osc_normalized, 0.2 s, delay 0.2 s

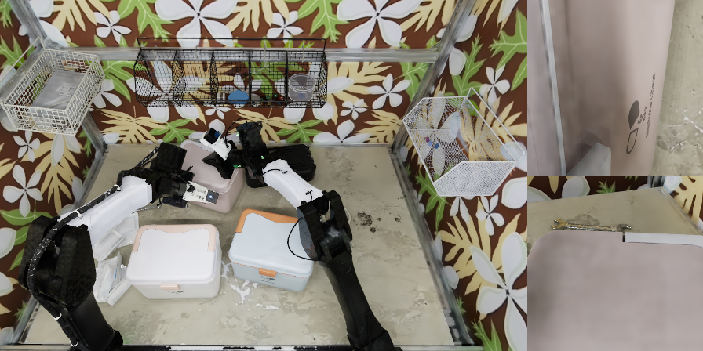R 518 116 167, 26 89 -37, 96 -27 2, 0. L 436 164 125, 50 -15 -85, -82 25 -52, 0. Camera -106 -59 876, 63 0 -78, 0 -100 0

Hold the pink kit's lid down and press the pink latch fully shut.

[0.012, -0.005, 0.000, 0.000, 0.009, -0.010, 1.00, -0.053, 0.015, 0.001, 0.000, 0.000, 0.000, 1.00]
